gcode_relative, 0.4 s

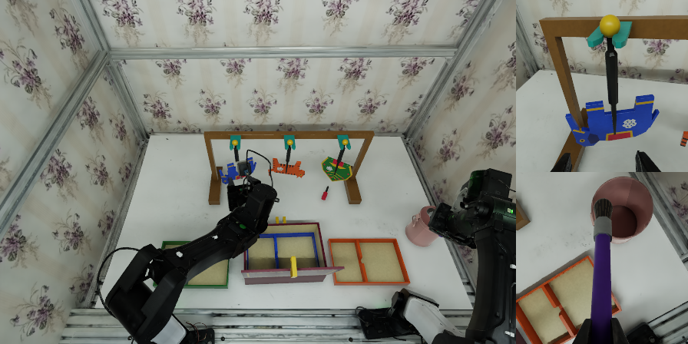R 166 -400 235, 35 -20 -92, -62 -78 -7, 14. L 388 100 212, 95 17 -24, 16 -99 -6, 46. Camera -109 95 891, 61 -6 -79, -10 -99 0

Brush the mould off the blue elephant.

T1 G91 G1 X14.2 Y37.9 Z-6.1 A-1.1 B-7.4 C12.3 S0.0
T2 G91 G1 X7.1 Y-12.2 Z2.3 A0.0 B-2.3 C1.3 S46.1
